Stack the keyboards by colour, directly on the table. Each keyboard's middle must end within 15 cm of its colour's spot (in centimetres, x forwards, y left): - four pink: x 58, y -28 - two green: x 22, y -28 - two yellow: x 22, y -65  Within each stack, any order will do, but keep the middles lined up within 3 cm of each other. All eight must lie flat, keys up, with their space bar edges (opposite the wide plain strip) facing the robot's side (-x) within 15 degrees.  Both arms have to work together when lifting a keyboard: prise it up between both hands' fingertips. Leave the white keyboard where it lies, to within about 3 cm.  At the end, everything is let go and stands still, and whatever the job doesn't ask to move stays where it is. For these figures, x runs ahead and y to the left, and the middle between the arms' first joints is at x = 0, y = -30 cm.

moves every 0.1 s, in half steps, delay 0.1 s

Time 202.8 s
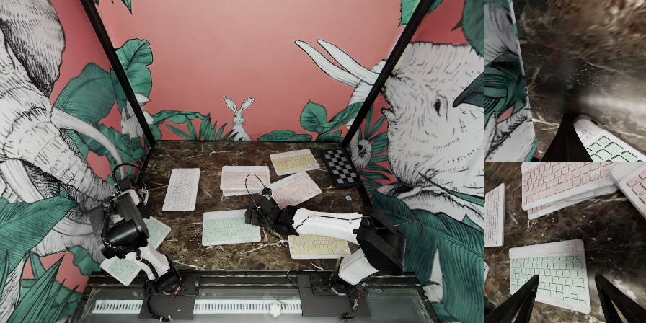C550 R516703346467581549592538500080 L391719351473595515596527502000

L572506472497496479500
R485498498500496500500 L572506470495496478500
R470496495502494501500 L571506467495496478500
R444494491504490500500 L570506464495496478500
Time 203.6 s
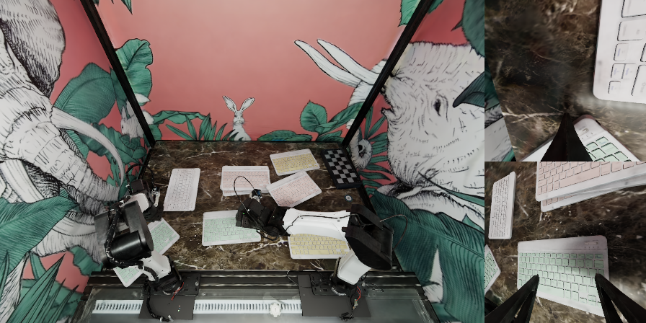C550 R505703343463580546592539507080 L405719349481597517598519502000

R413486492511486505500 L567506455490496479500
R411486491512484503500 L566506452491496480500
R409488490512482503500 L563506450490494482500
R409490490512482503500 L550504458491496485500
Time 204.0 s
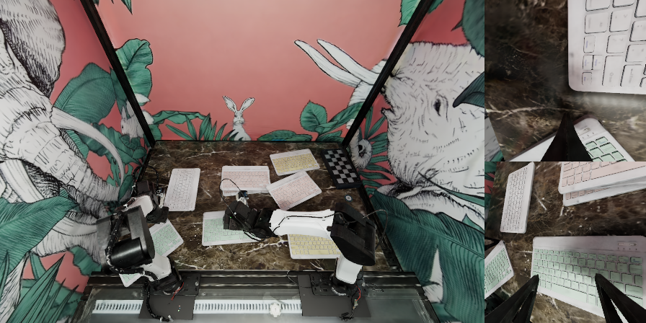C550 R492703341458578545590540515080 L411719347484597518599516501000

R409492490512482503500 L538500470492496490500
R410494488512482503500 L517494485496496495500
R410494488512482503500 L501486498499496497500
R410494488512482503500 L495468492502494497514
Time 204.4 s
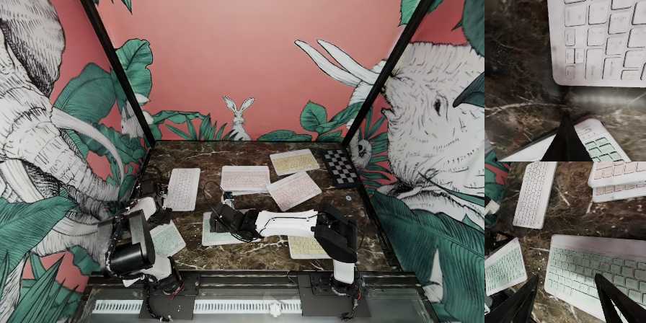C550 R478703339453576544588541524080 L415719346486597517599514500000

R410494488512482503500 L493448488500492496506
R412496486512482503500 L482436465505484492510
R413500485512482500500 L472432447509474487505
R439504487510486499500 L478448453509478487506
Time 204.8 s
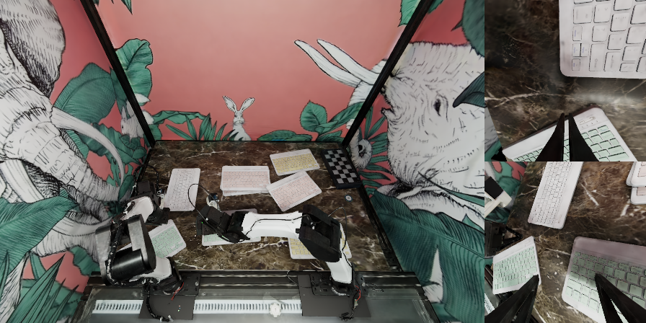C550 R464702338447573543585542533080 L413714343486598517599513506009

R446506487508488498500 L482466446506480483516
R451508488508488498500 L483478437507478478515
R444506488508488498500 L478480431511474479508
R441510484508486498500 L480482428513474480516
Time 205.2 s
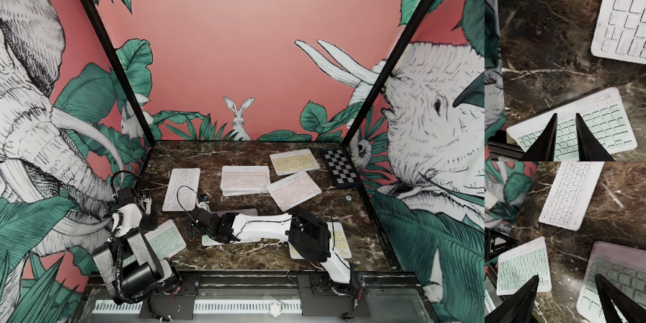C550 R455702337444571542582542539080 L406709334489598518597507522027

R439514480508484498500 L485488427512478477516
R445514482507484497500 L488490433512480477509
R444516481507484497500 L487492435514480478516
R442518480507484497500 L487492435517480477515
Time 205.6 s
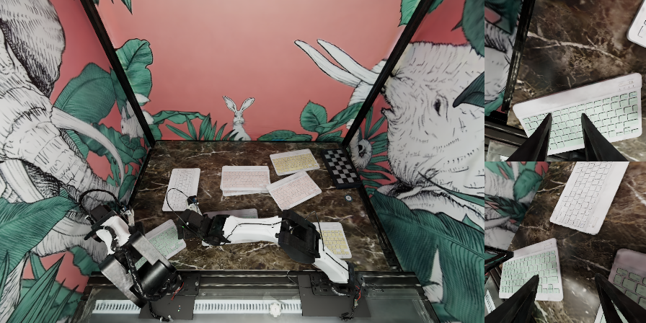C550 R446703335441569541579542544080 L399708321493598520592499540046

R443518478507484497500 L487492439516480479508
R447522476505484496500 L490496449517484480514
R456524476503484495500 L491496461516488482514
R461522480503486495500 L488492471516490486507
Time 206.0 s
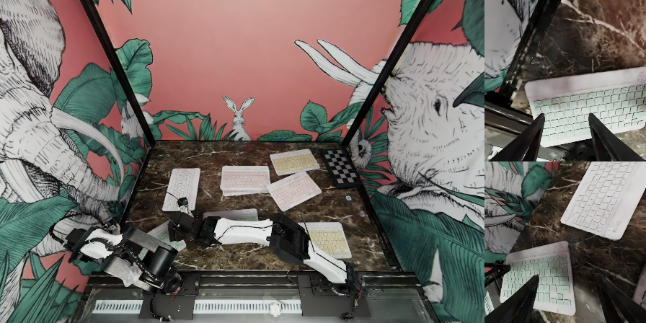C550 R437704334438568540577541549080 L395709309498597524584489553067

R469520482503488495500 L487486480515492491500
R476518482502490497500 L489484491515494495500
R481520481502490497500 L492486495514494497507
R483520482502490497500 L493488496512496496507
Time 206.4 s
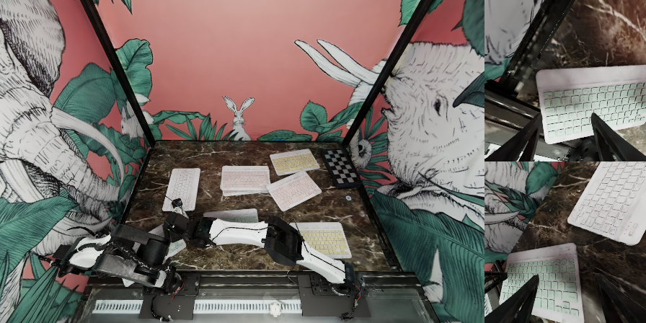C550 R433705334437567539575540552080 L393710304501596527580483558072

R480520483502490497500 L493490496512494496500
R480520483502492497500 L490490496512494496500
R482518484502492497500 L489488498511494498500
R483520482502492497500 L488490497511494498500
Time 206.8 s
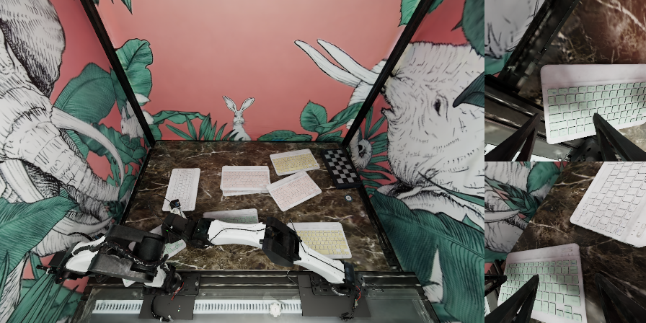C550 R431706333437567538575540553080 L392712302503596528577480560077

R486518484501492498500 L488488500510496499500
R489516484501492498500 L489486502511496502500
R491514485501492498500 L490482508511498502500
R492514486501494498500 L492482509510498504500
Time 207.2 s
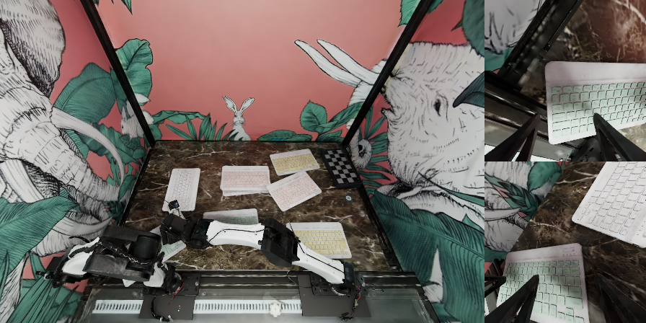C550 R430707333436567538574539554080 L392713300504596529576479561077

R492512486501494498500 L492482509511498502500
R491514487501494498500 L492482509511498502500
R491512487 L495484508508500503500
R494508491 L500488507
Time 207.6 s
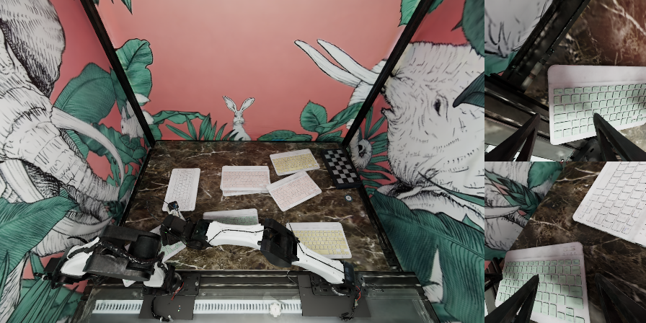C550 R430708332436568537574539555080 L390712301502595531576478561077

R495498497 L505494503
R497492501 L504494500
R498492503 L502496501
R501496503
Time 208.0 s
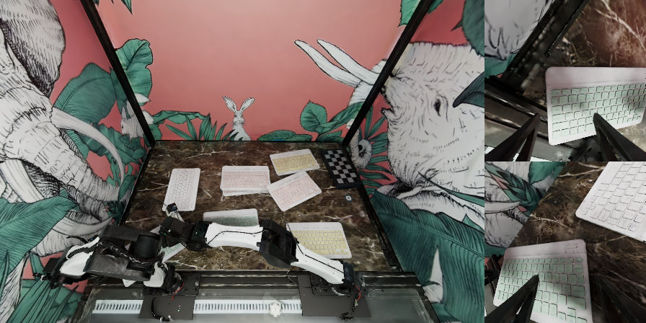C550 R429709331436568536573538557080 L391711301503594533576476560077

R501496503
R501496503
R501496503
R501496503
R501496503
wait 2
R508508498493498493500 L501504498497500498500
R515518495485498486500 L501506498493500496500
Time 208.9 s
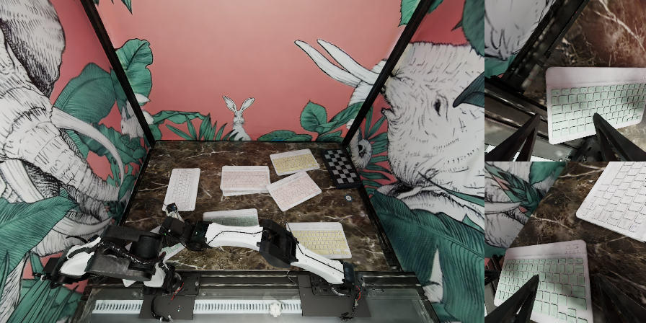C550 R429709331436568536573539557080 L391710301503594533576477560077

R515516495482496484500 L500510500492502497500
R510520495482496484500 L500514500492504497500
R510534499489500488500 L498522499492502497500
R508544505493502493500 L497528498495500497500
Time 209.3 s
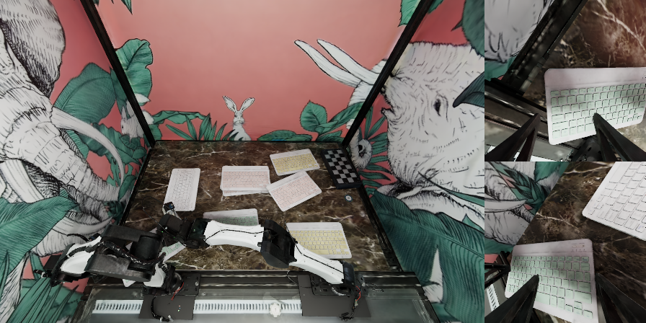C550 R428706329436570531571540558080 L391710302503595532578478559077

R512554503495502492500 L500532496
R512554503495502492500 L505532496
R510550504495502492500 L512534496496498495500
R510544504495504492500 L518534495495498492500
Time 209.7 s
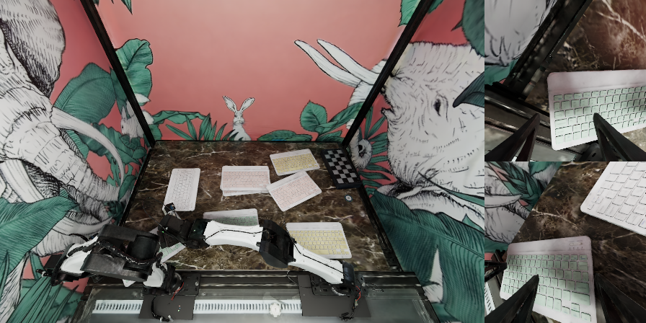C550 R428709329437572530572540557080 L389712302502595532578479559077

R510546504495504492500 L521534497496498491500
R506538502496504495500 L522528500496498491500
R501532498496502495500 L523524501495498492500
R501528498 L522520500495498492500
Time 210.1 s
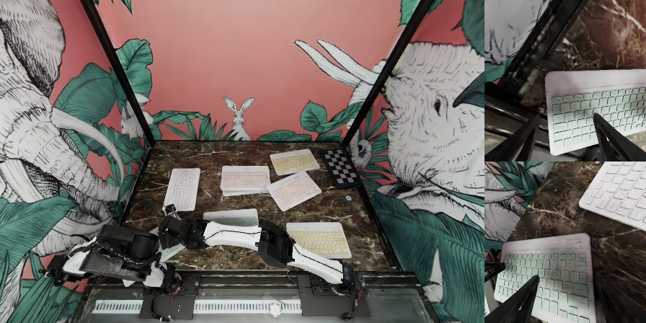C550 R429712329438573529572539557080 L390714303502595531578478559077

R502526501 L518518497495498492500
R503520502 L515516495496498495500
R503514502 L515516495496498495500
R503514502 L515516495496498495500
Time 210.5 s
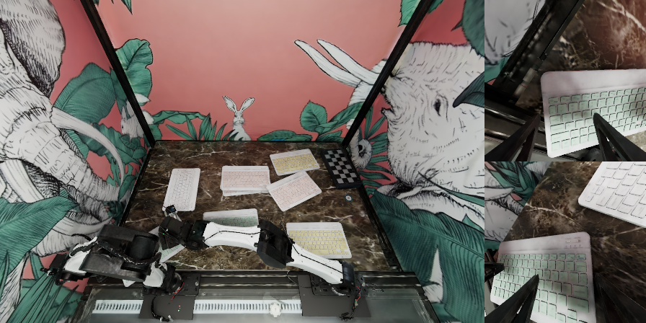C550 R428713329438573529573539557080 L391715303503595531578478559077

R503516502 L515514495496498495500
R504514500 L512512496496498495500
R504514500 L507508497
R506512499 L501504498
